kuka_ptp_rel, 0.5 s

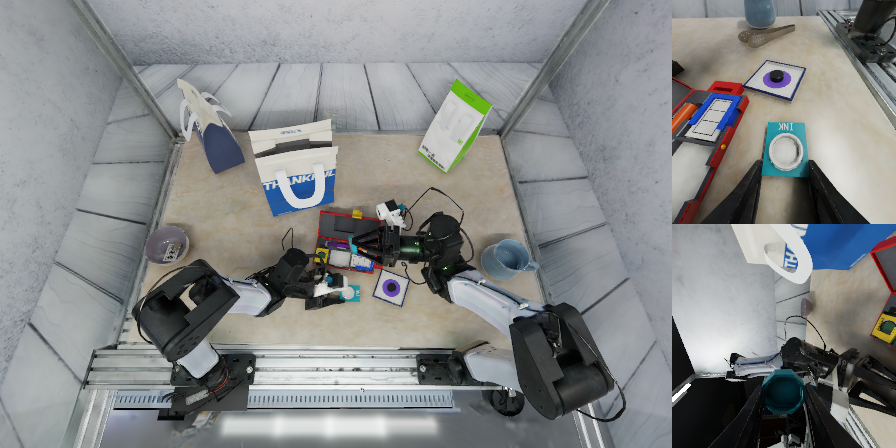R joints 21 82 30 44 -64 82, 253 -49 203, 9 99 -6, 0 -6 -100, 40. L joints -43 104 28 34 39 29, 188 -9 13, 0 -85 -53, -100 0 0, 44. Camera 0 0 850, 43 0 -90, 0 -100 0

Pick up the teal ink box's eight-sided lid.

R: GRIP(0.0)
L: PTP_REL {A1 -0.10, A2 0.04, A3 -0.16, A4 0.63, A5 0.16, A6 -0.28}
L: GRIP(65.7)
